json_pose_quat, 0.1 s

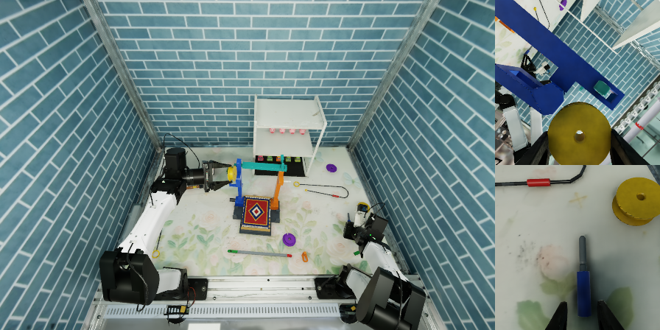R 230 -404 27, 63 -15 -76, -25 -97 -1, 30. L 311 119 310, 24 -95 -18, 66 2 75, 55. Camera -122 58 892, 63 -1 -78, -1 -100 0
{"right": {"position": [0.230, -0.404, 0.027], "rotation": [0.038, 0.932, -0.119, 0.341], "gripper": 0.030}, "left": {"position": [0.311, 0.119, 0.310], "rotation": [0.624, 0.684, 0.349, -0.145], "gripper": 0.055}}

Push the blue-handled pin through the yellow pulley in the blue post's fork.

{"right": {"position": [0.236, -0.407, 0.017], "rotation": [0.043, 0.928, -0.123, 0.350], "gripper": 0.029}, "left": {"gripper": 0.015}}
